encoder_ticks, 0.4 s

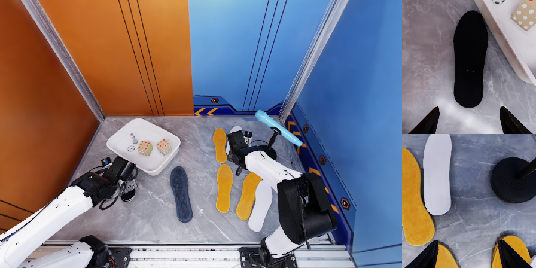R joints 17 95 60 -27 23 33, 389 -256 94, 54 -26 -80, -39 -92 4, 69. L joints -26 65 46 -52 -25 -52, 236 265 118, 44 26 -86, 51 -86 0, 76. Camera -61 -64 788, 65 0 -76, 0 -100 -1
2239,3133,2736,1740,2309,2419,69,1753,2791,2566,1454,1760,1454,76

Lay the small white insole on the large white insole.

2200,3289,2941,1668,2235,2366,70,1753,2791,2566,1454,1760,1454,76
